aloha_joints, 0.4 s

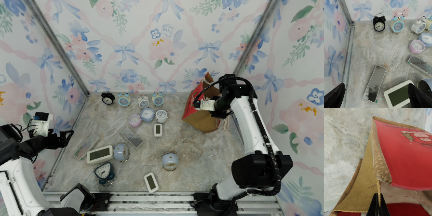R joints -1 95 102 -76 -2 -83, 367 -309 249, 36 3 -93, 92 -15 35, 3. L joints 47 55 59 -54 39 36, 244 410 261, 80 -6 -60, -7 -100 0, 92. Camera -46 -48 796, 63 0 -78, 0 -100 0
[0.821, 0.963, 1.036, -0.938, 0.682, 0.630, 1.00, -0.026, 1.652, 1.778, -1.323, -0.038, -1.449, 0.03]

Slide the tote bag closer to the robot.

[0.821, 0.963, 1.036, -0.938, 0.682, 0.630, 1.00, -0.036, 1.664, 1.760, -1.420, 0.021, -1.466, 0.00]
